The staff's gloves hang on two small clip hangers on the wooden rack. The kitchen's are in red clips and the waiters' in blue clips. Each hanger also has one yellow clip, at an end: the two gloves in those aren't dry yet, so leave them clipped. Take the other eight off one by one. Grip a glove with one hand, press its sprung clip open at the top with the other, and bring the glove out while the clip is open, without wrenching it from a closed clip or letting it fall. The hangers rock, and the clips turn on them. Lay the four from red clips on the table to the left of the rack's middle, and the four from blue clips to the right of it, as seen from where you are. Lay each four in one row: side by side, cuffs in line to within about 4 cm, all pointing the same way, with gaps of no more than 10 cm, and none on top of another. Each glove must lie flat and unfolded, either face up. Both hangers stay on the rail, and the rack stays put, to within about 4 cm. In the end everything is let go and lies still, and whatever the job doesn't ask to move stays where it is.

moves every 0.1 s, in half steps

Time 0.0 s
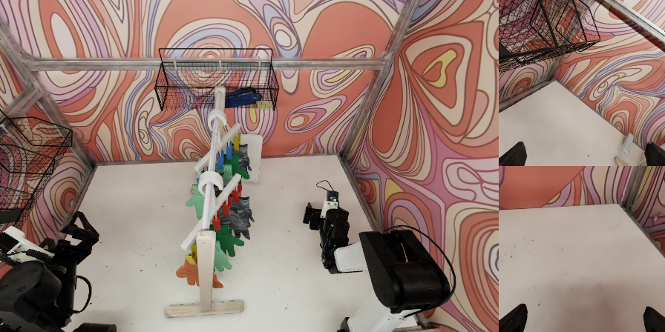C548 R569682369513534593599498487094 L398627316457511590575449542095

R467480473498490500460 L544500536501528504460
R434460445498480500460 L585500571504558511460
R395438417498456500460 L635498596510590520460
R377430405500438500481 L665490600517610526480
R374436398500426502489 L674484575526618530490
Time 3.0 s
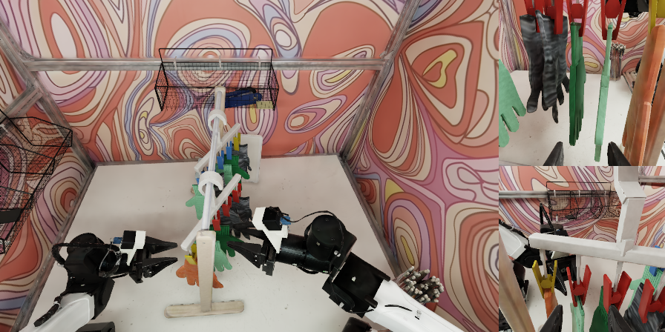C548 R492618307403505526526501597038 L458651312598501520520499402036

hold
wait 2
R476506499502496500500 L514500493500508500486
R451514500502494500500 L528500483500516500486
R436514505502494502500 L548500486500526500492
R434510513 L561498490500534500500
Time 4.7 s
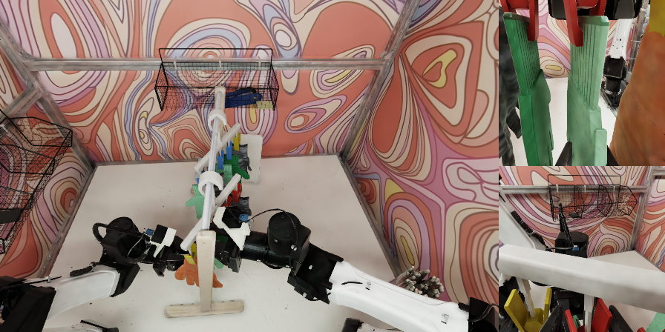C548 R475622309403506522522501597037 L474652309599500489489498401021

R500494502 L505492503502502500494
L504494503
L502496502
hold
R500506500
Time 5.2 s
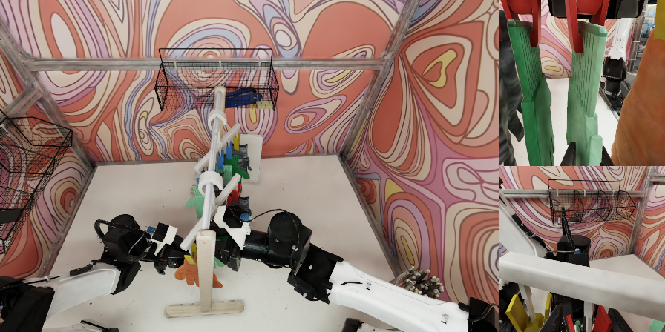C548 R475621309403504523523500597037 L474651310599501488488498401017

R500506500 L500500498502500500483
R500506500 L500500498502500498483
R500506500 L500500500502500500492
R500506500 L500500500502500498492
R500506500 L500502500500500500492
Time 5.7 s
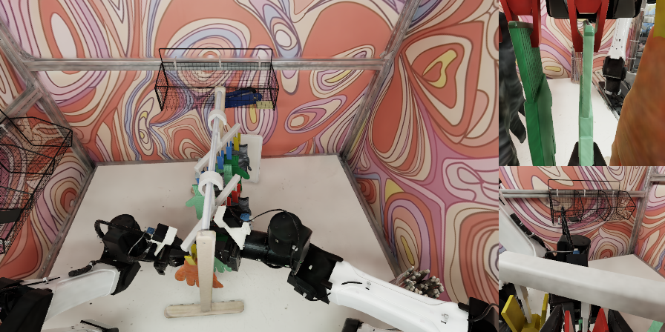C548 R475621309403504523523500597037 L474651310599501488488499401008

R500506500
R500506500
R500504500
R500504500
R500504500
R500504500
R500504500
hold
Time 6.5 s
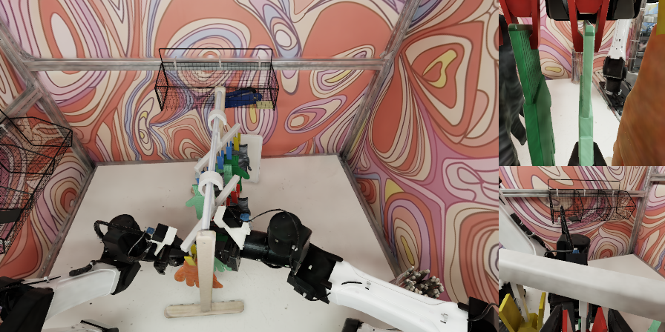C548 R475621309403504523523500597037 L474651310599501488488500401009

hold
hold
R500502500498500500473
R500502500498500500473
R500502500498500500484
R502500500498500500491
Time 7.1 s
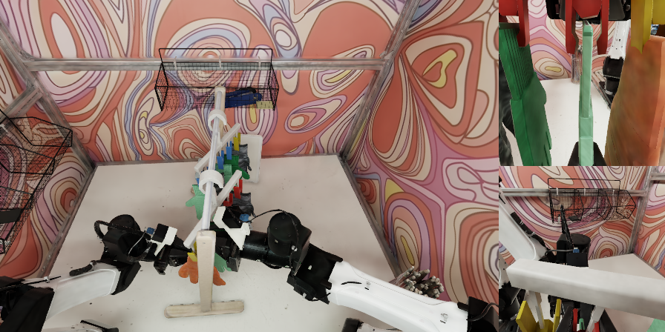C548 R475622309403504523523500597019 L474651310599501488488500401009

R500500500498500500491
R500500500500500500491
L496518501502496498492
L489536502504494499492
L465550503494480501492
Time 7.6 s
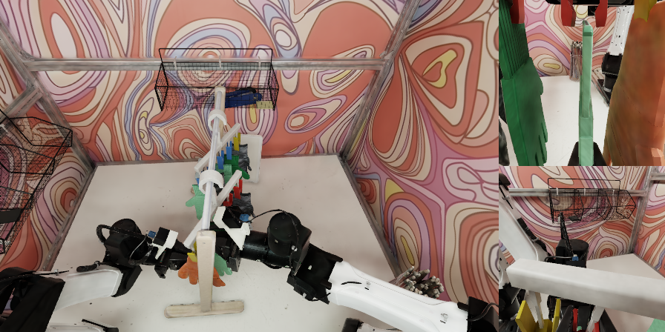C548 R475622309403504523523500597019 L473656309599501489489496401009

L443546507487468503492
L420534504480454506492
L411524498476450507492
R502502498498498500520 L425516488474454507492
R503504496498498498520 L441524481466464505492
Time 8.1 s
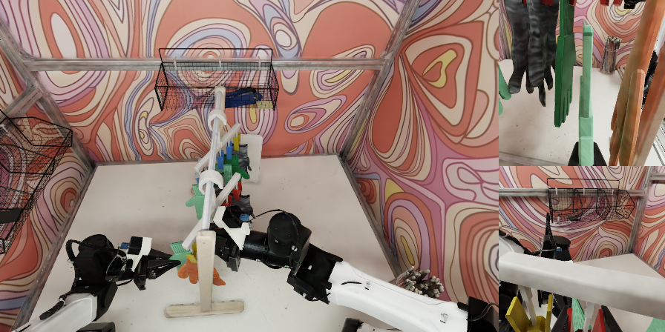C548 R475622310403505523523500597031 L458659309598504519519492402009

R518504492496496497513 L452532484454468505492
R532502484496494497500 L452526494450464506492
R555492479498494500500 L434508533449448510492
R570480476502492502500 L421500563448434514492
R567476483503492505500 L413496604449420512492
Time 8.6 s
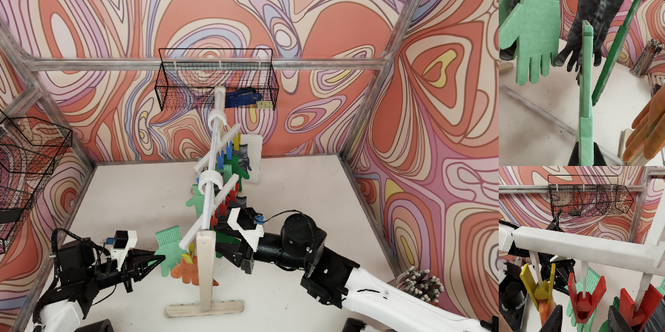C548 R483621308403506523523501597038 L446661315587517546549470418009

R555480491504490503500 L406492638449410508492
R538490504502488500500 L404486666456406503492
R529496510500488500500 L404476684467404503492
R524494513502488500500 L414474688473408501492
R522490513502488500500 L418472689479410502492
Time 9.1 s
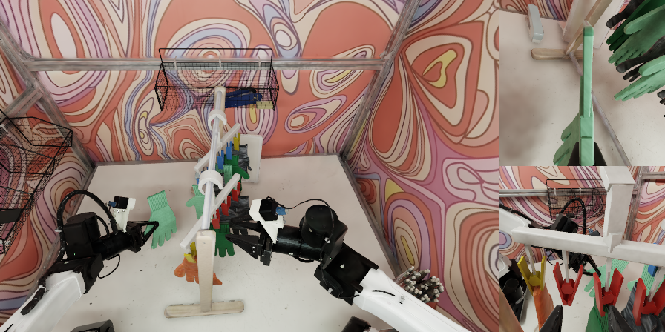C548 R491620313403505522522502598038 L434665343556541572580452465009

R519488516504490501500 L426470689486414499492
R519482516504490503500 L434472690488416498492
R514476511505492503500 L447478687489420494492
R511472508507494504500 L456480683490422490492
R504472499507494504500 L466484681495424487492
